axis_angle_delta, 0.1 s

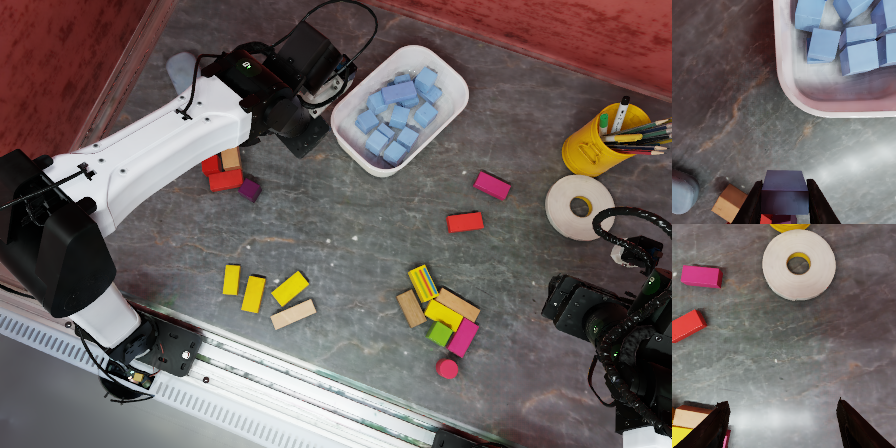R 294 -311 143, 51 -2 -86, -2 -100 1, 72. L 402 163 122, 32 -3 -95, -45 -88 -12, 28. Camera 125 13 786, 21 7 -97, 35 -94 1

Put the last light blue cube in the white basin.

right position: 0.0 0.0 0.0; gripper: 7.2
left position: 2.4 -2.4 0.3; rotation: 0.79 0.27 0.55 3.7; gripper: 1.7
